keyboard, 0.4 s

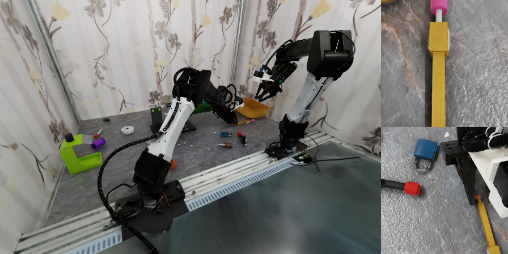R 346 245 748, -61 79 -7, -15 -3 99, 32. L 255 400 795, 70 67 25, 34 0 -94, 26. Camera 430, 0 48 88, 100 0 0

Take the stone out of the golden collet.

R> x1 L> d9 f7 w3 x1
